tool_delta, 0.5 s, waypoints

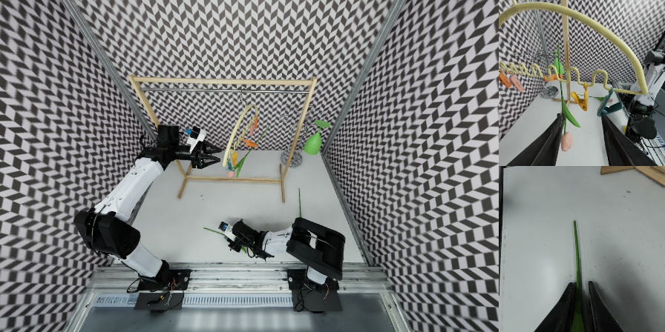R -112 781 209, -71 65 29, 38 0 93, 21. L -129 436 414, 99 16 5, 6 -7 -100, 56. Camera 795, -1 77 63, 100 1 0

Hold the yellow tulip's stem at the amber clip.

R489498505501497498495 L500500500500500500499
